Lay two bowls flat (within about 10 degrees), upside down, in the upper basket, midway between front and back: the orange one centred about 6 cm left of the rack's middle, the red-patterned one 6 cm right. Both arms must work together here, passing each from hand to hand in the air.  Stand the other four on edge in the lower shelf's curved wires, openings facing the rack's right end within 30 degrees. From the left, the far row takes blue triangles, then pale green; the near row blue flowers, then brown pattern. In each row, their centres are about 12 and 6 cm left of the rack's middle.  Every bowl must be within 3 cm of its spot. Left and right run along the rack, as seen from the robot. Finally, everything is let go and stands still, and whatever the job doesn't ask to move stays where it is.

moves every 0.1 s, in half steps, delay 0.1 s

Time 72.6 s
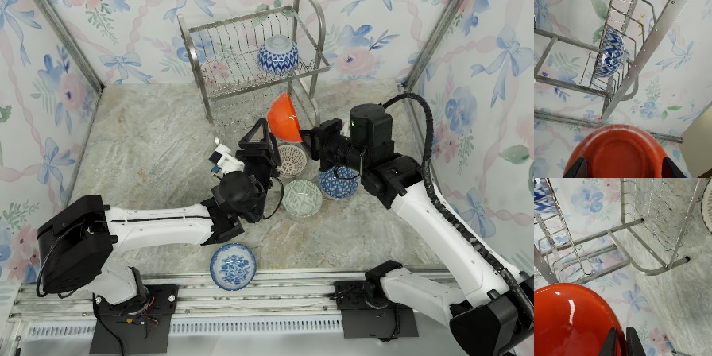C561 R518645359435543562516588455008 L500636358517488598467406494053

L507502520
L508502519
L508504511
R498502497 L507502507
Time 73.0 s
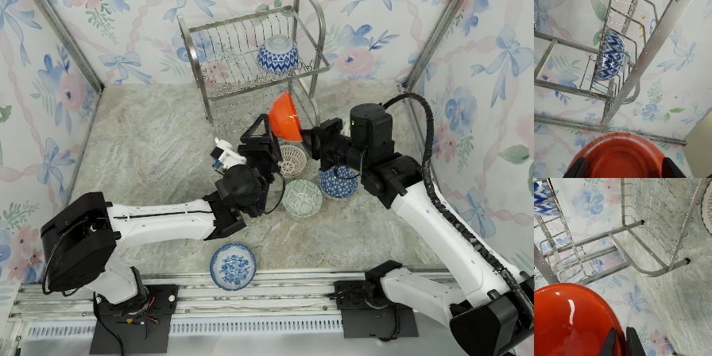C561 R519645359435543563516588455008 L501636361516489598468405494053

R498502497 L507502503
R498502497 L507500503
R498502497 L507500503
R498502497 L507500503
R498502497 L507500503
R498502497 L506500501
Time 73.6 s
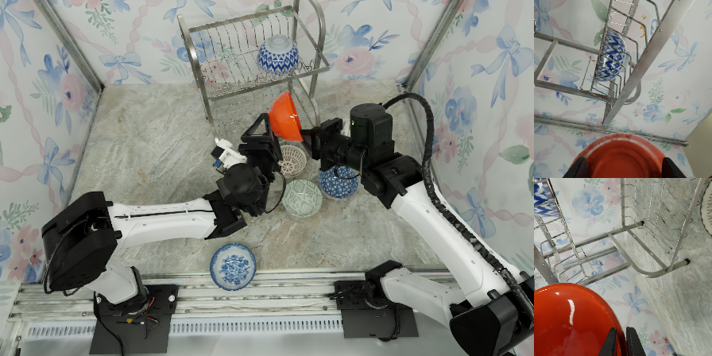C561 R519645359436543563516588455008 L501636361516489598469405494053

R498502497 L506500501
R497502495 L504500499
R497502495
R498502497
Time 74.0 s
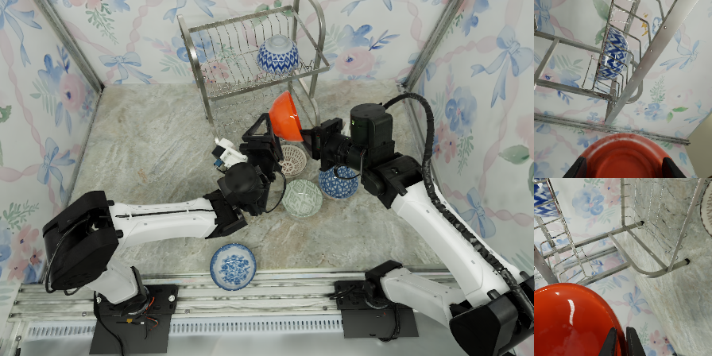C561 R519645359436543563515588455008 L501636362517489598469405495053

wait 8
L498498501502500499495
L498498501502500499495
L500498500502500499492
L499498498502500499492
